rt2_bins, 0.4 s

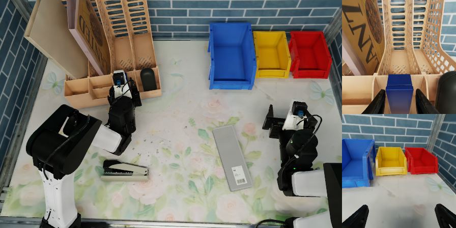R 365 -329 109, 97 -15 -18, -14 -99 8, 88. L 477 193 89, 98 18 -13, 18 -98 -1, 41. Camera -26 -11 837, 45 5 -89, 3 -100 -4

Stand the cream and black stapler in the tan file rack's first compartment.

0 128 128 128 128 128 128 0 128 128 127 129 129 128 88
